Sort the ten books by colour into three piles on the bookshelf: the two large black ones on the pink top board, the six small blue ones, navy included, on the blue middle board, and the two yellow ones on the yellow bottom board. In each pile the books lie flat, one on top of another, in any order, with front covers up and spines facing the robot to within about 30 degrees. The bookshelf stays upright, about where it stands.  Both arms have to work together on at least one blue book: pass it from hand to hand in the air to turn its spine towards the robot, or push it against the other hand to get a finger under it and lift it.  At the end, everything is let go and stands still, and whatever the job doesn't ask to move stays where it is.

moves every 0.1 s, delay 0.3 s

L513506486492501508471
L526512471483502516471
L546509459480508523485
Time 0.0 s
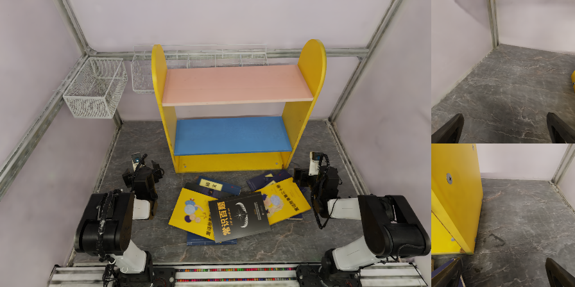C550 R595695384501538592600497501092 L421691380457526586590506543093

L556502454480511526500
L558499451483514529500
L557500450484516532500
L553504447485518535500
L550504447487519537500
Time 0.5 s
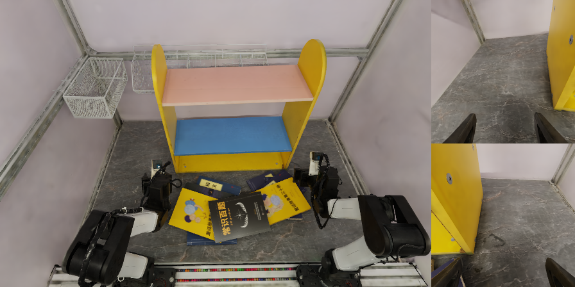C550 R595695384501538592600497501092 L445690369468530590592530523064

L549503446491520537500
L550499447495522536500
L546494451499521535500
L542493454501520533500
L543500452504521534500
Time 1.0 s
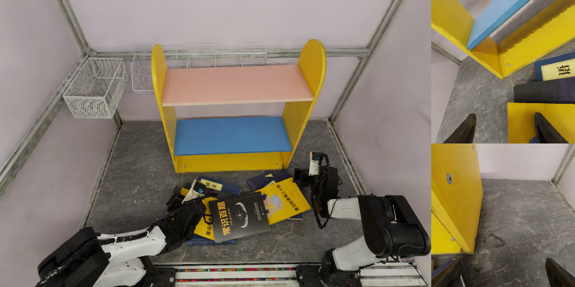C550 R595695384501538592600497501092 L476691347493534594574564482064

L548504449506523534500
L546512453507521531500
L541516459508517528500
L531521468509512526500
L525523472510510525500
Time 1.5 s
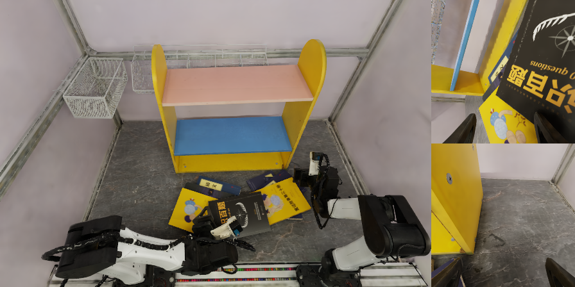C550 R595695384501538592600497501092 L502694325518536592530587460064

L521518476510509521500
L519518476507508518500
L509513485503505513500
L502505493502502508500
L497498500502499503500
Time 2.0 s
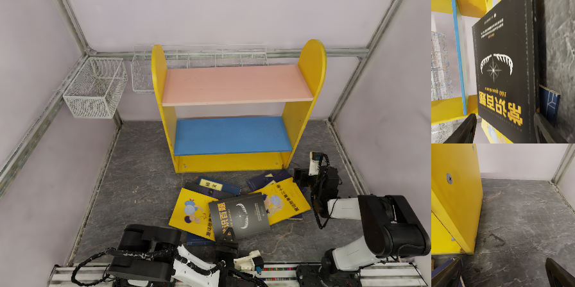C550 R595695384501538592600497501092 L516703312524533591497594467064

L497497501
L498497502
L497498502
L497498502
L498499501
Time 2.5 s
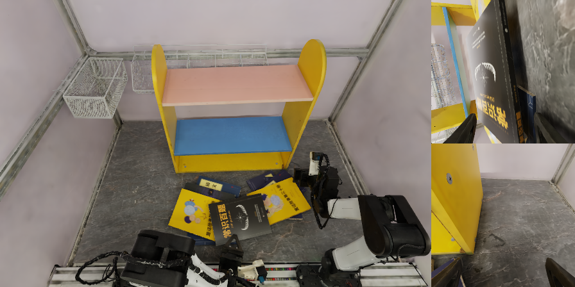C550 R595695384501538592600497501092 L517705310524534591492594467064

L499498501
L500498501
L500498501
L500498501
hold
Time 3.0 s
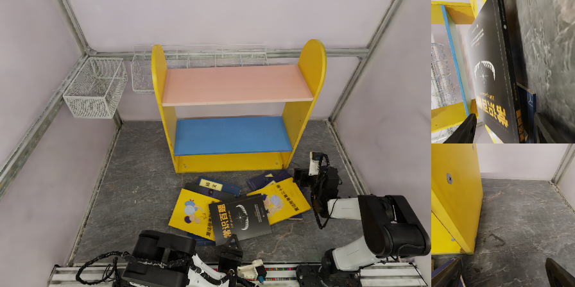C550 R595695384501538592600497501092 L516705310523534591490594468064

hold
hold
hold
hold
L503499493
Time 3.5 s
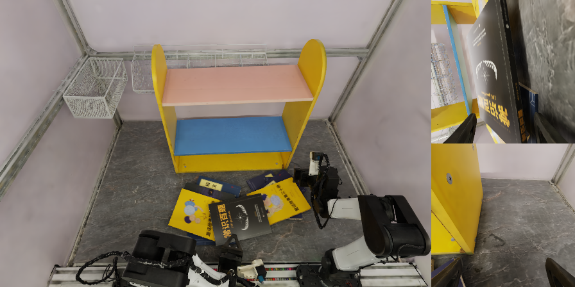C550 R595695384501538592600497501092 L516704310523533592490595469064

L505499486500499500500
L513500490500500500500
L516502498500501499500
L510502512
L510502520
L507501524
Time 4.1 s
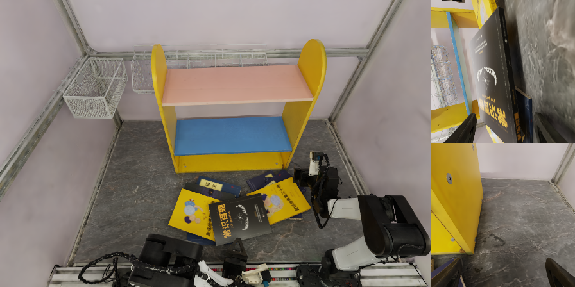C550 R595695384501538592600497501092 L521704307524532591491595469064

L509497525
L506496523499501499500
L503497523499500498500
L503498514
L505499506497502498500
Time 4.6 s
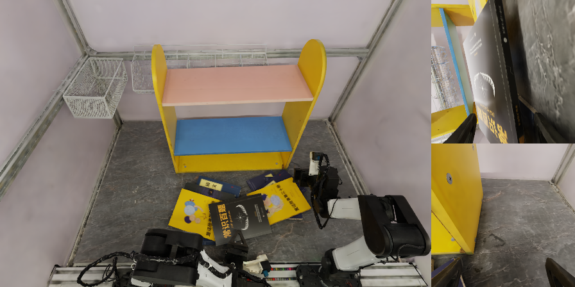C550 R595695384501538592600497501092 L521706316521531593489595470064

L508498499497503497500
L507498498497503497500
L505498498497503498500
L504499498497502498500
L503499498497502498500
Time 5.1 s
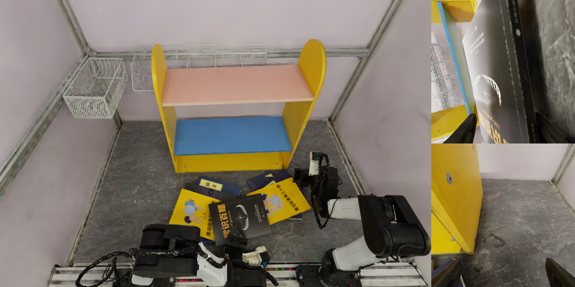C550 R595695384501538592600497501092 L520706320520530593488595472064

L502499499498501498500
hold
hold
hold
hold
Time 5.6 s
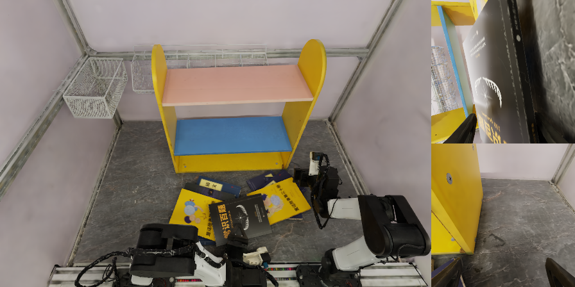C550 R595695384501538592600497501092 L521706320522533592489594469064

hold
L499489499505499499460
L499479498510499498460
L499472497513499497460
L499469496515498497475
L498473495514499500485
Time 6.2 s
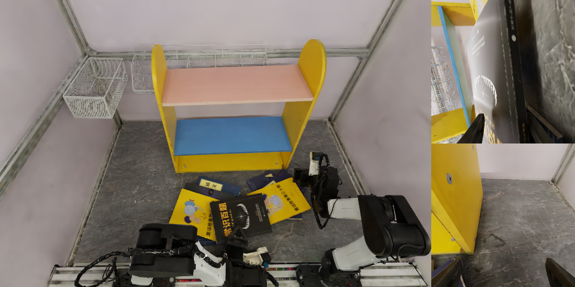C550 R595695384501538592600497501092 L522705320522531592490595470025

L498486492510503506491
L498472499506504508491
L499454507503505508491
L502431516501504504491
L500421524500504502491
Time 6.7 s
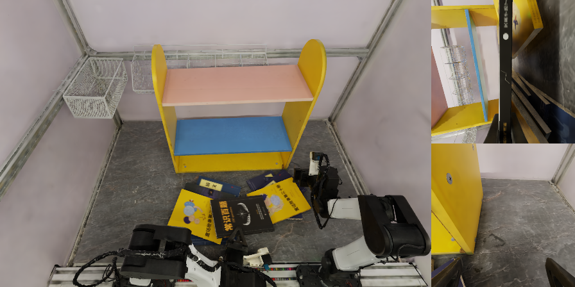C550 R595695384501538592600497501092 L521697318524519595486598484010

L499421528501505504491
L502421529501507504491
L503421528502509504491
L503421528503511503491
L501422529505512501491
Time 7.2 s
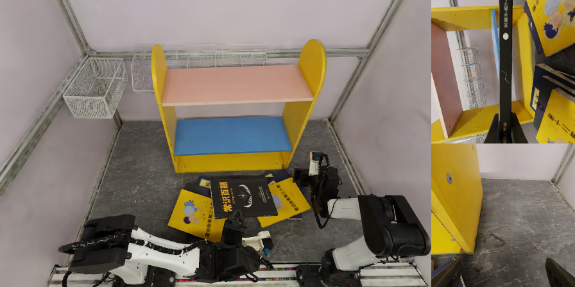C550 R595695384501538592600497501092 L519667327529518594488598484010

L501422529506513500491
L498422533507513498491
L497421537507512496491
L491429537507507494491
L488437535507503492491
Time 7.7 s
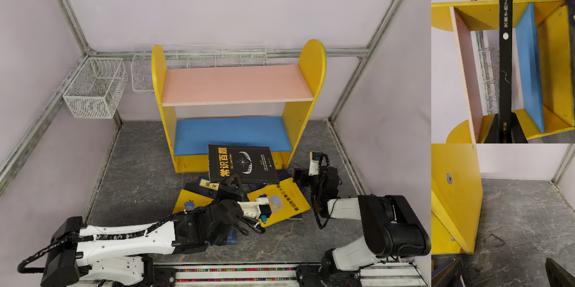C550 R595695384501538592600497501092 L516638341536514592488599490010

L496458520505503494491
L504474508504504496491
L510485501502505497491
L511488499502505497491
L509486500502504496491
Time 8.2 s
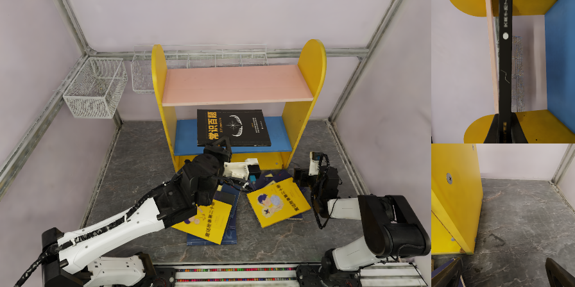C550 R595695384501538592600497501092 L507619355534507594493600495010

L508484500503503495491
L506484500503502495491
L504486500503501495491
L501488500502501496491
L501491500502500497491
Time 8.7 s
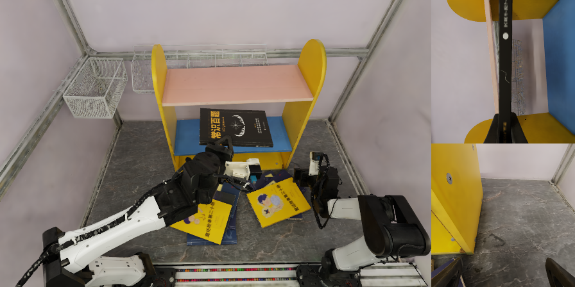C550 R595695384501538592600497501092 L510619355538508592492600495010

L500495500
hold
hold
L500502500
L500503500
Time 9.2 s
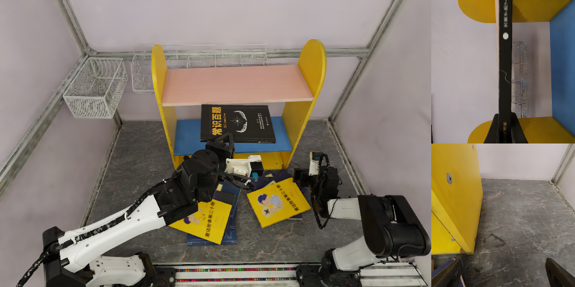C550 R595695384501538592600497501092 L510616355539504592496600497010

L500502500
L500502500
L500502500
hold
hold
L499502500
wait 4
L499490508501502500491
L498479515504504500491
L493472534503504499491
L487471550502503499491
L484480564498502500491
L481493573495501502491
L483505571492503504491
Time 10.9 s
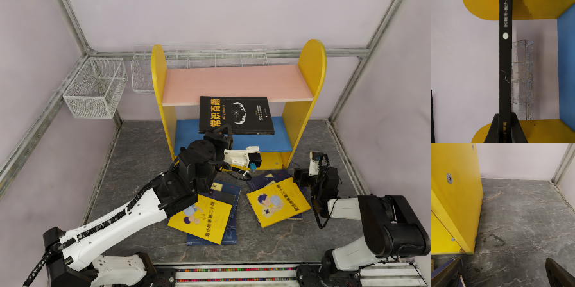C550 R595695384501538592600497501092 L508609364539501592497600500010

L483509568491505503491
L484503550493505501491
L485496534494504500491
L494498515495504499491
L499502506495504499491
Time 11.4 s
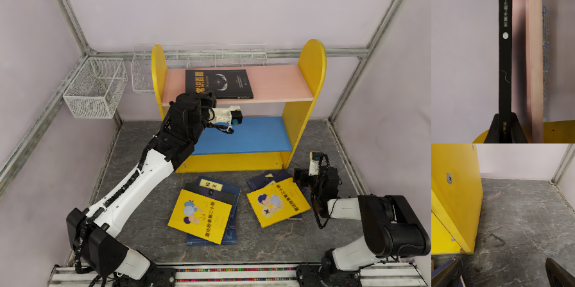C550 R595695384501538592600497501092 L495608396531508595494600494010

L503508501495504499491
L502509501495503499491
L501505501497502499491
L500504501497502499491
L500504501497502499491
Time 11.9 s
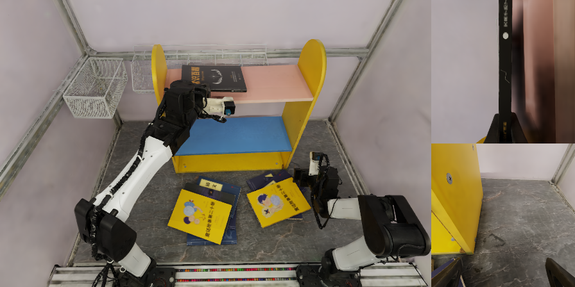C550 R595695384501538592600497501092 L493608400533511594493599491010

L500504501497502499491
L500504501497501499491
L501504500
L501504500
L501504500
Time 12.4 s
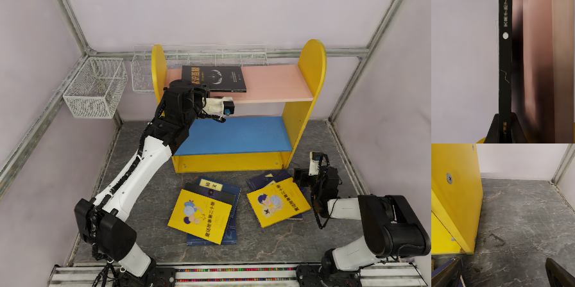C550 R595695384501538592600497501092 L493608400534511593494599490010

L501503500
L501503500
L501503500
L501503500
L501503500
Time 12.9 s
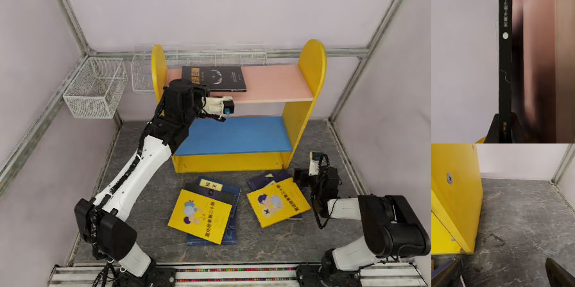C550 R595695384501538592600497501092 L493608400534512593495599489010

L501503500
L501503500
L501503500
L501503500
L501503500
L501503500
L501503500
L500503501
L500503501
L500503500
R500500500500500500472 L499516498485499496534
R500500500500500500472 L497528496470497491534
R500500500500500500485 L495525497465495487524
L493531498463492487500
R497506489495501492500 L491527498467491488500
R495513478490501484500 L492523497471491490500
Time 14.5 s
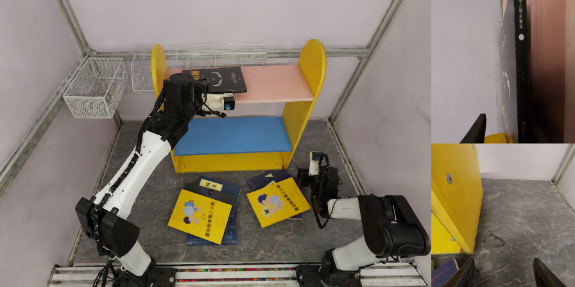C550 R595695384501538592600497501065 L493608400535523591501597475042

R483511465487498477500 L493512498480492491500
R477508457487496473500 L493501500487493492500
R472504455488493471500 L490502489490494495500
R474506454489493470500 L486504477492495497500
R478509453489492469500 L483503466495499499500
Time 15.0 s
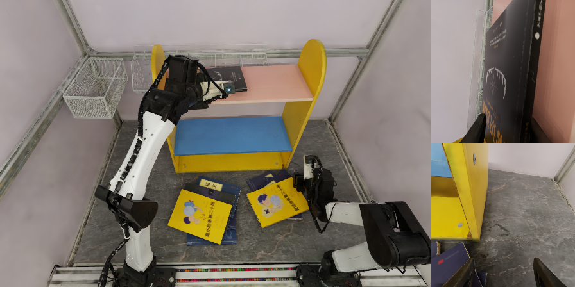C550 R587696376502544590598481507065 L492608402533542585515586451042

R481510453490492468500 L482501457497502500500
R485509454492491468500 L475512454496505502500
R488508456493490468500 L470524458495506503500
R492507456494489468500 L464537463496507504500
R493506457496489468500 L463537467499508504500
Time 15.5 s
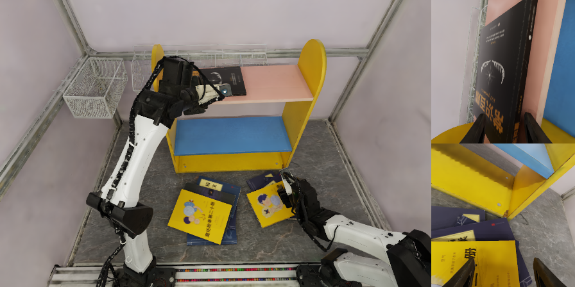C550 R569694360499549587584453528065 L489610390535547581516582446042

R494503459498488469500 L463541467502508503500
R495500462500487471500 L463541467503509503500
R494497466503487473500 L464545467504508503500
R490494468505486475500 L466546469505508503500
R488499472507486477500 L468551469506507502500
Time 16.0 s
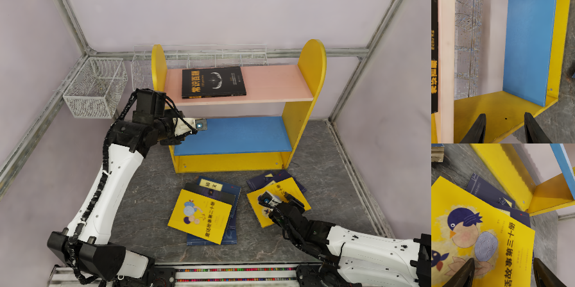C550 R559697342494554584553431548065 L471633374536560571508574434042

R488504474508487479500 L469553470506507502500
R492512477509489478500 L470554470506505502500
R493516478509489478500 L471555470506504502500
R495513482509491481500 L474550473505501501500
R495506485508492485500 L476545476503498501500
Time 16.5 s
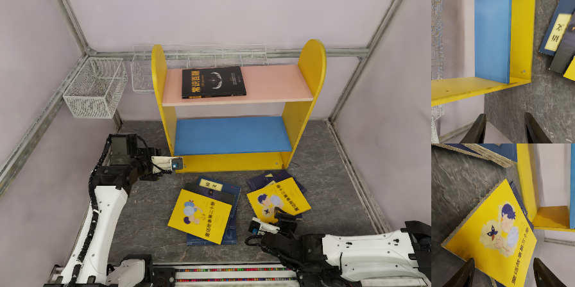C550 R551701328487553584516418555065 L454659359537563568506572431042

R497497493507497493500 L487525487503500501500
R499492499506500497500 L495509495504501501500
R503490503505502499500 L501499501504503501500
R504491503505502499500 L501499501503502501500
R504492503505501498500
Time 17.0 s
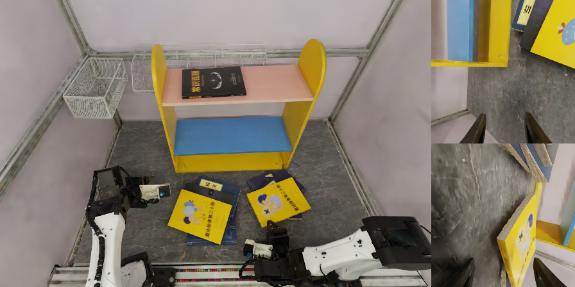C550 R548708321486552584494415552065 L445675350534563569508571430042

R503492502505501499500
R502493502504501499500
R501495501 L500502499
R501497501
hold
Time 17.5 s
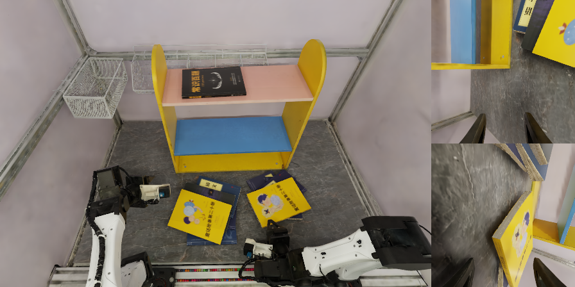C550 R548706322487550586494413549065 L446675350535562570507573432042

hold
hold
hold
R500504500
R500507500
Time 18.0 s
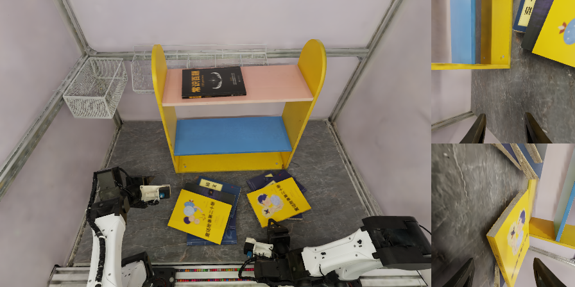C550 R549705322488548587494412548065 L446675350535562570506573432042

R500508500
R501510500
R501511500
R502511500
R503512500
R503512500
R503511500
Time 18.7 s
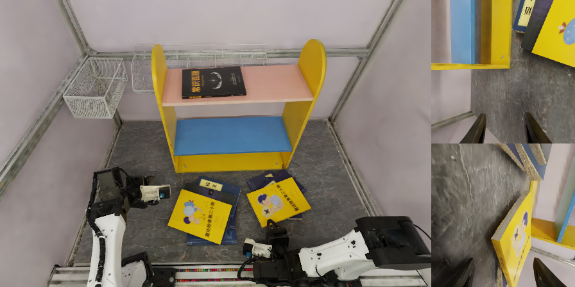C550 R548708322489548587493412548065 L446675350535562570506573432042

R504513499
R500500500500500500500
R500500500500500500500
hold
hold
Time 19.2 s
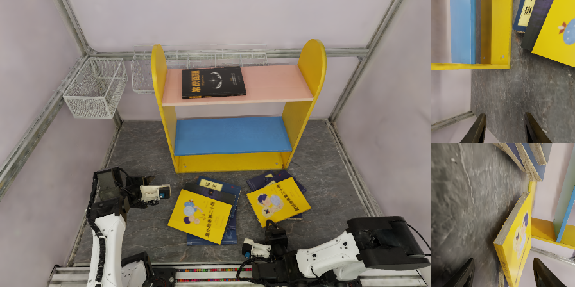C550 R547708323488545589495411545065 L446675350535562570506573432042

R495496507497495501500
R490492514495491502500
R490494523495491503500
R488498527497492502500
R494509526497495497500
R501513524497498496500
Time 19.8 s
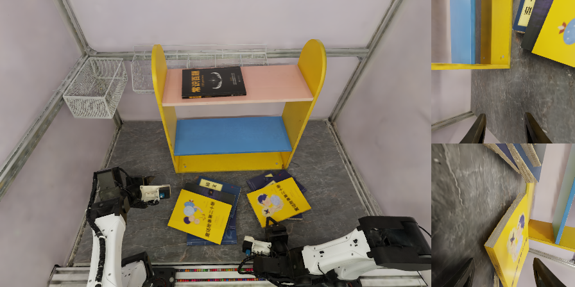C550 R547705327485546587497411546065 L446675350535562570506573432042

R501511515498498497500
R497507507499496499500
R494504501499495501500
R495503500499496502500
R497504499498497501500
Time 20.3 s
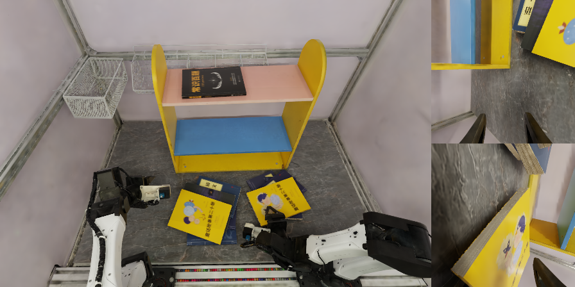C550 R549708336490548587493413548065 L446675350535562570506573432042

R497504499498497501500
R498504499498498501500
R500503499
R501502500
hold
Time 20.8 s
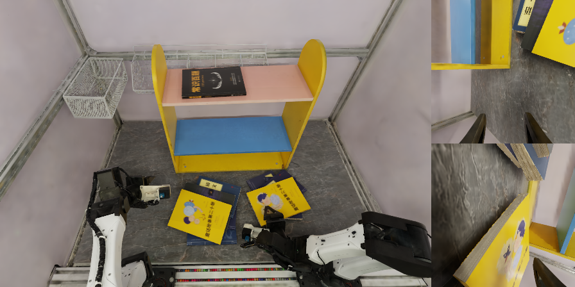C550 R548708335486549586493413548065 L446675350535562570506573432042

hold
hold
R501501499
R501501499
R501501499
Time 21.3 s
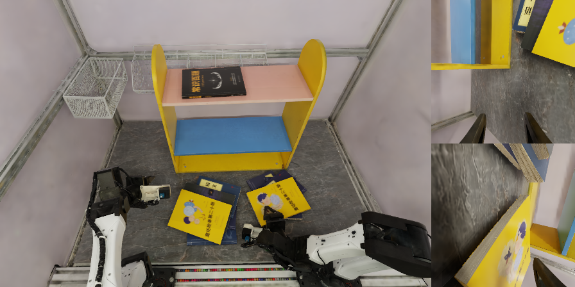C550 R547708335485549586494413549065 L446675350535562570506573432042

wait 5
R501501499
hold
hold
R502491500506501500460
R502481501512502501460
R500472501517502504460
R497464503520503507475
R497467501519501506481
